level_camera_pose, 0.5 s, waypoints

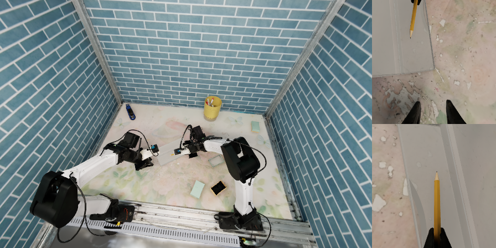R -12 840 467, -63 76 14, -28 -40 87, 7. L -180 779 371, 51 84 18, 36 -2 -93, 30. Camera 861, 1 77 64, 100 -2 0
R497710367437576514472460587007 L455695343551584518536498407030

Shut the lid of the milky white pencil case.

R497710367437577513472461588022
